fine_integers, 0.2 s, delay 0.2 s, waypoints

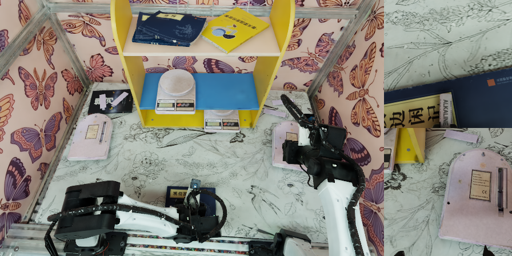R 293 -334 201, 70 0 -72, 0 -100 0, 60. L 156 -6 34, 74 -5 -67, -14 -99 -9, 9. Camera -98 -27 848, 57 4 -82, 6 -100 -1
29338,-33404,20104,-29097,-76,-11830,5958,15590,-631,3387,-28402,2619,-12613,930

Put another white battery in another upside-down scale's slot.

29320,-33400,20112,-29099,2,-11856,6032,21804,5961,7687,-27098,3318,-10411,0
